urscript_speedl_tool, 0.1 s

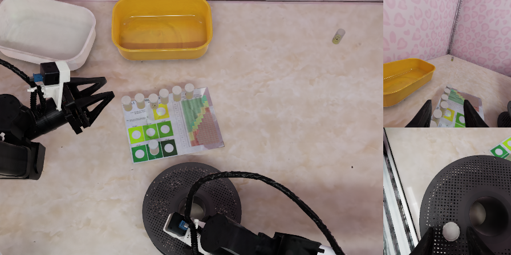R 19 790 96, -57 78 24, 38 -1 93, 42. L -162 727 385, 87 -3 49, 47 -23 -85, 42. Camera 877, 2 92 38, 100 -2 0

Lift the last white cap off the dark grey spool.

speedl(in_tool([-0.002, -0.006, 0.002, 0.00, 0.00, 0.00]), a=5) # right
rq_move(140) # right
speedl(in_tool([0.000, 0.000, 0.000, 0.00, 0.00, 0.00]), a=5) # left
rq_move(139) # left
